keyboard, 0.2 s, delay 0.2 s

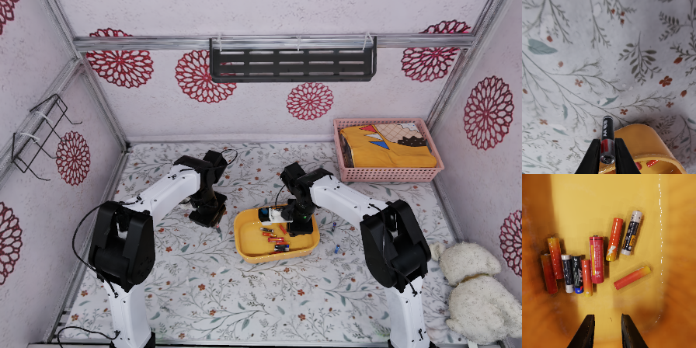R 74 828 456, -18 98 2, -1 -3 100, 23. L -156 796 462, 7 100 -1, 45 -3 89, 13. Camera 882, -2 78 63, 100 3 0

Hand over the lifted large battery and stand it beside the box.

R> x1 L> d1 w1 x13
